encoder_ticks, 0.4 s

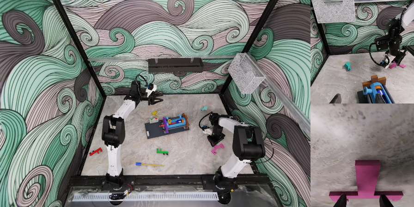R joints -3 101 58 -61 8 -33, 232 -344 27, -24 -13 -96, 51 -86 -1, 40. L joints -13 121 101 -2 78 25, 455 30 281, -3 -100 -7, -100 4 -5, 42. Camera -114 61 905, 64 1 -77, -1 -100 -2
2013,3197,2708,1354,2143,1676,40,1901,3428,3195,2025,2933,2332,42

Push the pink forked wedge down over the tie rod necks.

2002,3203,2682,1401,2145,1659,41,1901,3428,3195,2024,2933,2332,42
